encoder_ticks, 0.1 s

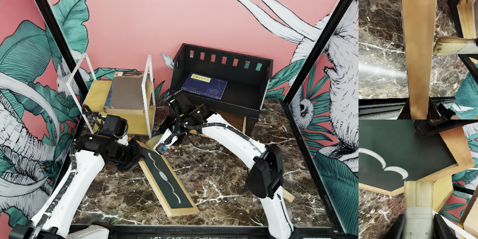R joints 44 125 122 -52 -24 -105, 346 130 195, 9 66 -75, 37 67 64, 37. L joints -12 69 66 -64 20 -48, 249 192 197, 29 -42 -86, 46 -73 51, 14. Camera -120 52 880, 63 0 -77, 1 -100 0
2545,3471,3441,1451,1774,859,37,1911,2839,2802,1322,2279,1498,14

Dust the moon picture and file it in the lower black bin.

2561,3494,3462,1458,1789,869,0,1913,2846,2801,1326,2281,1501,0
